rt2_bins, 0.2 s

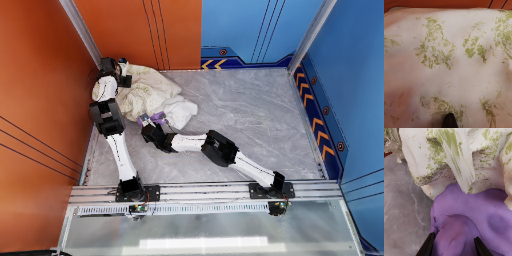R 342 290 35, 75 52 -42, 57 -82 0, 34. L 598 404 97, 63 -14 -77, -20 -98 1, 0. Camera -187 43 955, 48 1 -88, -2 -100 -2

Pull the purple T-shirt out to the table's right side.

0 128 128 129 128 128 128 255 128 128 128 128 128 128 255
